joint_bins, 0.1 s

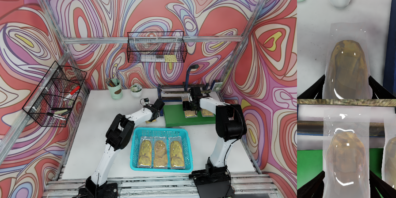R joints 0 105 68 -23 2 4, 440 -317 68, 49 -5 -87, -11 -99 0, 77. L joints -45 137 106 -35 -30 -48, 447 -15 28, 59 11 -80, 19 -98 0, 73. Camera -142 52 880, 65 -8 -75, -13 -99 -1

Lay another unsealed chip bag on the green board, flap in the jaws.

128 128 128 128 128 128 100 128 128 127 130 128 128 87
